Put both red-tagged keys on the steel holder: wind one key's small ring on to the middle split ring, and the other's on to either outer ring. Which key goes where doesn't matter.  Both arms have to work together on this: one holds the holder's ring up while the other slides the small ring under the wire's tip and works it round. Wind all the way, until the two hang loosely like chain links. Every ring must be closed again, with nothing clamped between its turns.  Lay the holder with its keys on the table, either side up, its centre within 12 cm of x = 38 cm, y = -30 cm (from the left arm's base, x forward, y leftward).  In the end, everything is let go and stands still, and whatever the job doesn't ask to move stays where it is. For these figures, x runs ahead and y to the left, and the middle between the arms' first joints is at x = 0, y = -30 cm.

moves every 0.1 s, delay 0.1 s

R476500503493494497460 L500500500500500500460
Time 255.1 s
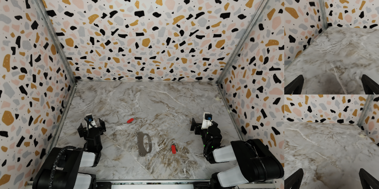C550 R593699371510527596599493491095 L428696362461524589592509538096

R453500506487487494460 L500500500500500500460
R434496510483482491460 L500500500500500500460
R432497511480482489460 L500500500500500500460
R436508507476483486464 L500500500500500500463
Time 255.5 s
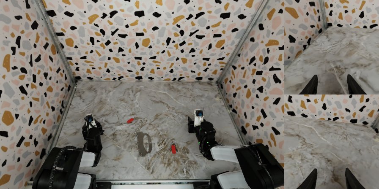C550 R573696375494536593599489511029 L428696362461524589592509538030

R438514503473483485483 L500500500500500500482
R438516502472483484500
R438517501472482484500
R437515499473481484500
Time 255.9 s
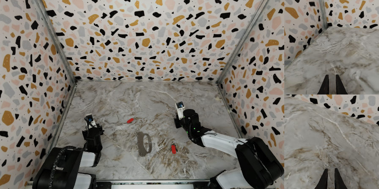C550 R551696379482557580592482533013 L428696362461524589592509538012

R436514497473480484500
R435514496473479485500
R436514494473479485500
R439520492474480485500
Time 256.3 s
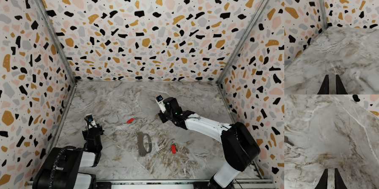C550 R527697384475575561581481556013 L428696362461524589592509538012

R441525491475481486500
R442531489477482486500
R443533489477482487500
R444533489478483487500
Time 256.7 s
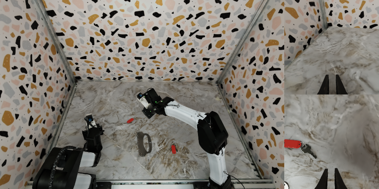C550 R505703387475587542568485572013 L428696362461524589592509538012

R445532489478483487500
R469524484482488489500
R495518476486492490500
R517513470487496489500
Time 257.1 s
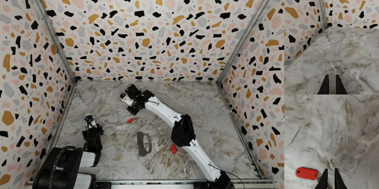C550 R487711389475593528557491582013 L428696362461524589592509538012

R514502480492497493500
R508496488495498497500
R505495491497498498500
R503494494
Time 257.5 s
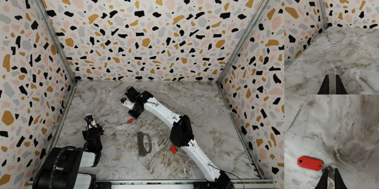C550 R491713385481596521555493583013 L428696362461524589592509538012

R501492497
R499492499
R499492500
R498491501
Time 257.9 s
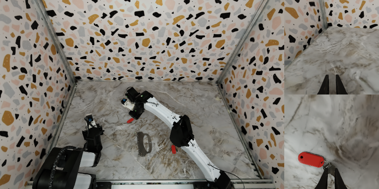C550 R492714384482596519555494584013 L428696362461524589592509538012

R497491502
R498492501
R498494501
R498497501
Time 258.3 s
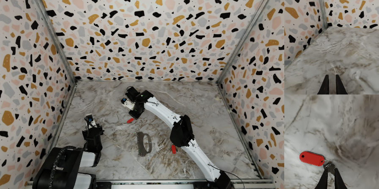C550 R491711384480596521555493584013 L428696362461524589592509538012

hold
R499505500
R499505500
R499505500
R499505500
R499505500
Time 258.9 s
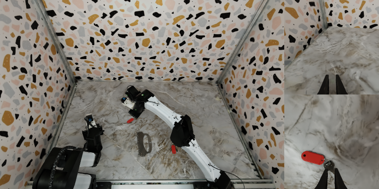C550 R491710384480596521555493583013 L428696362461524589592509538012

R500506499
R501506500
R501506500
R501506500
R501506500
R502511499
R503515498
R503516498
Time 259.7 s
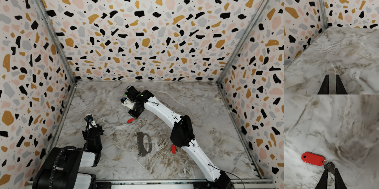C550 R492717383483597518554494584013 L428696362461524589592509538012

R500499501502501502500
R496489505504501504500
R498493503503501503500
R499495502502501503500
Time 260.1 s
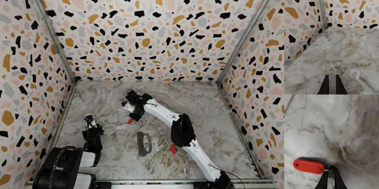C550 R492719383481596520554494584013 L428696362461524589592509538012

R500498501
R500498501
hold
R502498499
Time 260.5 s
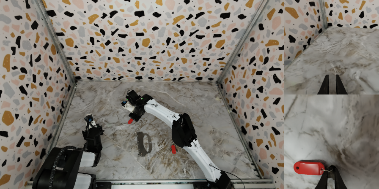C550 R491719384480596521554493584013 L428696362461524589592509538012

R503498498
R503498498
R503498498
R503499498
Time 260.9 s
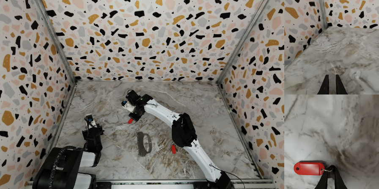C550 R491719384479595522555493584013 L428696362461524589592509538012

R503499498
R503499498
R503498498
R502499499
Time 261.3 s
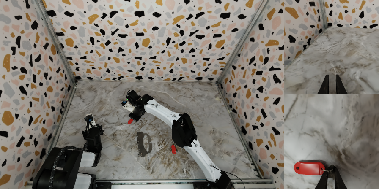C550 R491719384479596521555493583013 L428696362461524589592509538012

R502499499
hold
hold
hold
hold
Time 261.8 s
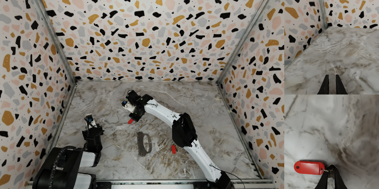C550 R492719383480596520555494583013 L428696362461524589592509538012

hold
hold
hold
R499498501
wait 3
R499498501
hold
R499497501
R499495501
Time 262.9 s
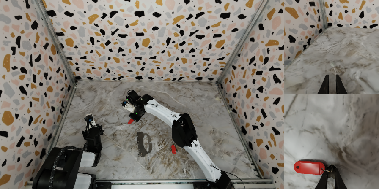C550 R492719383480596520555494583013 L428696362461524589592509538012

R497496503
R495496506
R495497506
R496503505
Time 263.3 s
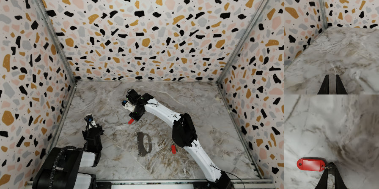C550 R491714384479595521555494583013 L428696362461524589592509538012

R499512501
R499513501
R498513502
R498513502
